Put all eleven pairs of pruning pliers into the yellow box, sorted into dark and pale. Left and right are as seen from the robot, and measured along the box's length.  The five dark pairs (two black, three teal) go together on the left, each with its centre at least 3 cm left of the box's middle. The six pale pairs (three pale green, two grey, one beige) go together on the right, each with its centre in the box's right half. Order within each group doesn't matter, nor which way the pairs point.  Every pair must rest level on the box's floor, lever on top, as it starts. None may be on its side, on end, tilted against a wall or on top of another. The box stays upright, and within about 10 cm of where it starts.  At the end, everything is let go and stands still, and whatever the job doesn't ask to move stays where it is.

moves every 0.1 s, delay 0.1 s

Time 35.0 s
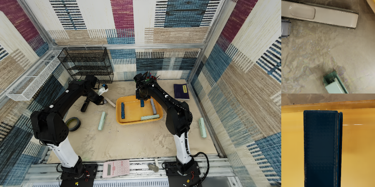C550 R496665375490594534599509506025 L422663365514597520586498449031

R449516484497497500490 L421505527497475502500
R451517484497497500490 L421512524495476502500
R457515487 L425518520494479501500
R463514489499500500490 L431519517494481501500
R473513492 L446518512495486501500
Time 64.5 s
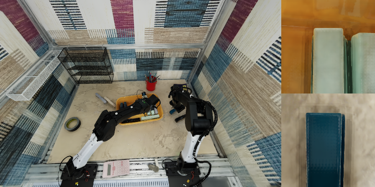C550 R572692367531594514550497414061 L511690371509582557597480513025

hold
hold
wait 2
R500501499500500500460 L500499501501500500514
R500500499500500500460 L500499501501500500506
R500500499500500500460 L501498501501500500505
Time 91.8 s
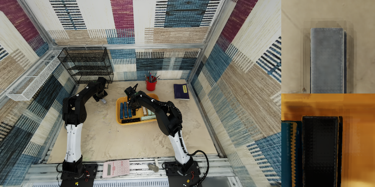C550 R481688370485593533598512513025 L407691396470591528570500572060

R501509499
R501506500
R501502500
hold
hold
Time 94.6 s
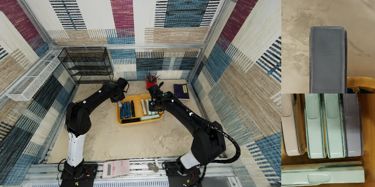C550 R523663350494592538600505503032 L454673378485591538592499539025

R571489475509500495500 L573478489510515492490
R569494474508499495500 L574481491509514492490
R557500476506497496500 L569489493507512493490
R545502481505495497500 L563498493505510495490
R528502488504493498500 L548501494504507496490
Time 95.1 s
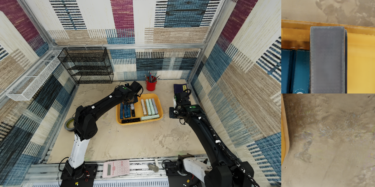C550 R554661339503589546600499494032 L481670372499589545598491520025

R518502493503493499500 L537499495503505496490
R506499498503493500500 L523492499504502496490
R500497501503494500500 L515488502504501496490
R497496502503495500500 L509487503504500496490
R498496502503497501500 L509488503503500496490
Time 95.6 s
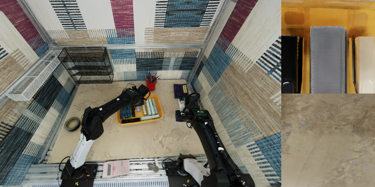C550 R561663336503589546600498498032 L491674369502589545599491514025

R498497502503498501500 L509488502503500496490
R498497502503498501500 L508488502503500497490
R498497501 L507491501503500497490
R499498501 L506494500
L504496500
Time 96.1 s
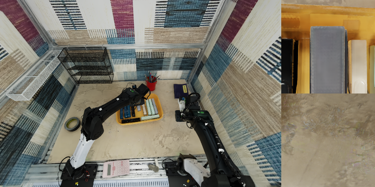C550 R560662336501587549600498501032 L492672370504588547598488514025

L502496500
L500497500
L499497500
L499497500
L498498500
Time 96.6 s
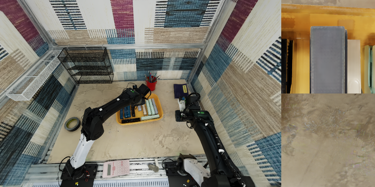C550 R560662336501587549600499501032 L493671370505588548598487514025

L498498500
L498498500
L498497500
L498497500
L498497500
L499496500
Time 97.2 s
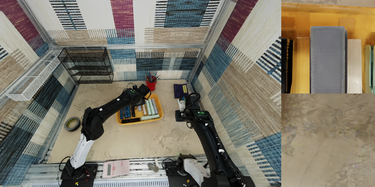C550 R560662336501587549600499501032 L493672370505588548598487514025

L499495501
L499496501
L499497500
hold
hold
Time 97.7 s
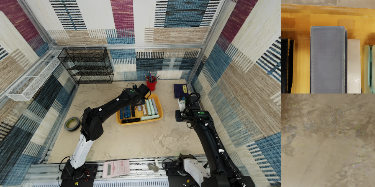C550 R560662336501587549600499501032 L493671370505588548598487514025

hold
L500502500
hold
L500512500497500500490
L500522500495501500490
L501534500493501500490
L503544499492502499490
L503548500493501499490
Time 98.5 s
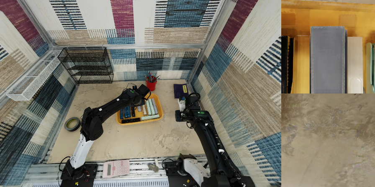C550 R560662336501587549600499501032 L493673369506588547598487514025

L503551501494501500490
L504546501495501500490
L505540502496501500490
L507533502497501499490
L510529503497501500490
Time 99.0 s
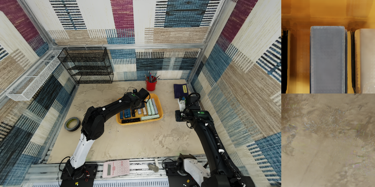C550 R560662336501587549600499501032 L493683369506589545598487514025

L511526502496501500490
L513525500496501501490
L510520500496501500490
L507517499496500500490
L505516497496500500490
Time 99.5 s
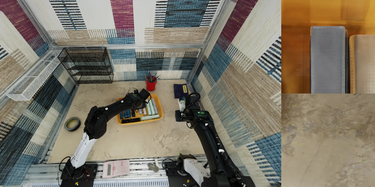C550 R560662336501587549600499501032 L495686371506589545598486514025

L505517497496500501490
L504518496496501501490
L504518496496501501490
L503517495496501501490
L503511496497501501490
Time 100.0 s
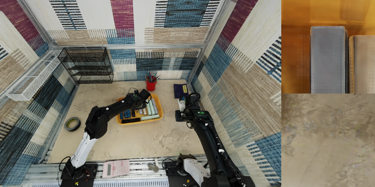C550 R560662336501587549600499501032 L495688371506590544598487514025

L502504497
L502498499
L501497500
L500497500
L500498500
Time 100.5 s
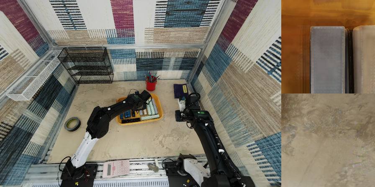C550 R560662336501587549600499501032 L496690370506591542598488514025

L500498500
L500498500
L500498500
L500498500
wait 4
L500498501
hold
hold
hold
L500498501500500499514
L500499501500499499506
L500499500500500500505
hold
hold
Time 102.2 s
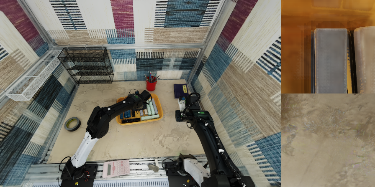C550 R560662336501587549600499501032 L496690370506591542598487514031

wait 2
L500497500
L501494501
L501486502
L501482502
L495475496
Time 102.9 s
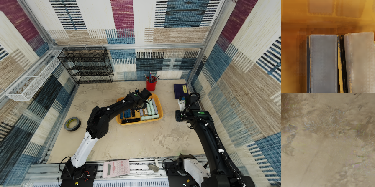C550 R560662336501587549600499501032 L497685371507590543598486513031

L490470489
L476467480497500504500
L466456476499501503500
L453454474
L444461474502502502500
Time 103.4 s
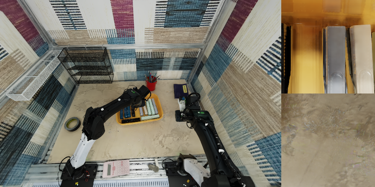C550 R560662336501587549600499501032 L492673366505591542598488513031

L436476477502503503500
L432489482502503504500
L430495482503504504500
L430494482504505503500
L430491481504506503500
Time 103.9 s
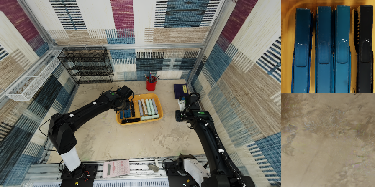C550 R560662336501587549600499501032 L464664354501591541599493513031

L431489482505507502500
L431491481505508503500
L430494479504508504500
L430497478503509504500
L431499478503509504500
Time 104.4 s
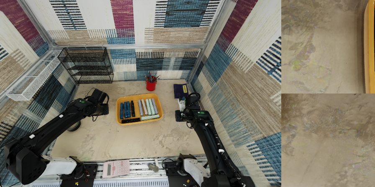C550 R560662336501587549600499501032 L433658344500589546599495511031

L437505478502510504500
L443508479501510504500
L456511484500511503500
L466513487500511503500
L478512491500510502500
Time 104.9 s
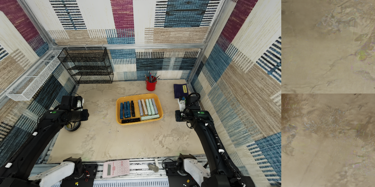C550 R560662336501587549600499501032 L405658335497588548600498510031

L485511494501509501500
L493507499501508500500
L498505502501506500500
L501504503502505500500
L501504504502503500500
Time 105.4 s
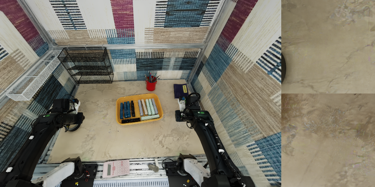C550 R560662336501587549600499501032 L400660332499588547600500504031

L501504503
L500504503
L500503503
L500501503
L499500502
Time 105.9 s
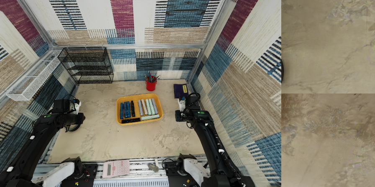C550 R560662336501587549600499501032 L400661333500588548600499501031

hold
hold
hold
hold
hold
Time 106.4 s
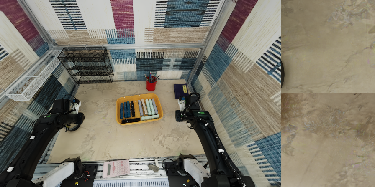C550 R560662336501587549600499501032 L400661333500587549600500501031

hold
hold
hold
hold
hold
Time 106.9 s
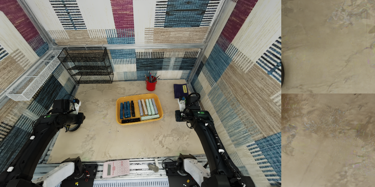C550 R560662336501587549600499501032 L400661333500587549600500501031

hold
hold
hold
hold
hold
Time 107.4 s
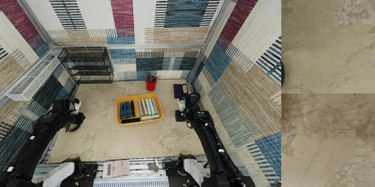C550 R560662336501587549600499501032 L400661333500587549600500501031

done
